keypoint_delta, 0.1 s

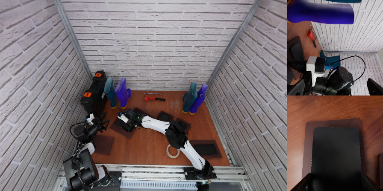R -143 883 431, -54 81 24, 47 5 88, 73. L -254 723 401, 60 1 80, -2 -100 3, 93. Camera 936, 1 77 64, 100 -1 0

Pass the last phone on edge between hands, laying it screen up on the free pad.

R494507498513507515500500492 L500500500500496500500505500
